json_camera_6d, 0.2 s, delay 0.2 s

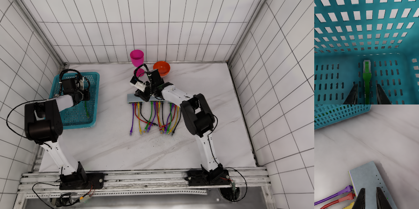R -116 -63 991, -74 10 66, 32 -82 48, 15. L -436 -70 1044, -4 -21 98, 100 -2 3, 23. Camera 915, 1 -48 -88
{"right": {"position": [-0.116, -0.063, 0.991], "rotation": [-0.590, -0.565, -0.576, 0.317, -0.819, 0.479], "gripper": 0.015}, "left": {"position": [-0.436, -0.070, 1.044], "rotation": [-0.011, -0.977, -0.213, 0.999, -0.019, 0.034], "gripper": 0.023}}

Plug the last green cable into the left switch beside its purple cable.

{"right": {"position": [-0.116, -0.063, 0.991], "rotation": [-0.590, -0.565, -0.576, 0.317, -0.819, 0.479], "gripper": 0.016}, "left": {"position": [-0.435, -0.064, 1.055], "rotation": [-0.011, -0.977, -0.213, 0.999, -0.018, 0.035], "gripper": 0.024}}
